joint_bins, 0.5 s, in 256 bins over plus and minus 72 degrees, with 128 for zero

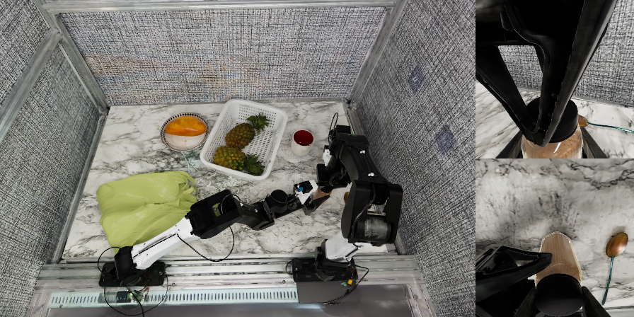R joints -9 88 63 -65 0 -5, 257 -344 105, 0 0 -100, -8 -100 0, 42. L joints -67 161 103 65 3 0, 253 -335 71, 33 -94 11, -94 -33 0, 50. Camera -183 -37 961, 55 0 -84, -2 -100 -1

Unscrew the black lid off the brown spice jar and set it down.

128 127 130 125 128 40 75 128 128 128 128 128 128 82
